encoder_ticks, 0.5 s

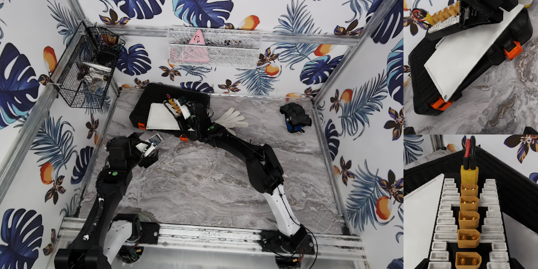R joints 44 137 111 0 1 -1, 498 157 149, 67 60 -44, 67 -74 1, 61. L joints 1 53 34 -13 16 49, 314 268 189, 82 -25 -51, -54 -64 -55, 90. Camera -90 38 944, 52 2 -85, 6 -100 1
2546,3604,3314,2049,2065,2041,61,2061,2652,2434,1904,2233,2608,90

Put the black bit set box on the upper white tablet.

2549,3678,3370,2047,2055,2041,20,2064,2649,2431,1900,2237,2609,90
